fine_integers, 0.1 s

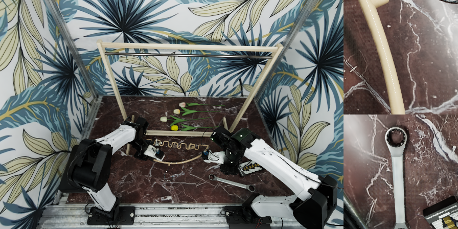R 160 -203 157, -2 -9 -100, 95 -30 1, 41. L 242 138 67, -19 -43 -88, -88 47 -3, 7. Camera -109 60 881, 62 -2 -79, -1 -100 2
15973,-20303,15710,24809,18133,-1068,4112,24233,13833,6682,13878,-23338,3854,698

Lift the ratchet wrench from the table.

15610,-20331,15594,24804,18379,-1280,4252,19972,13489,4554,13835,-22842,3868,0
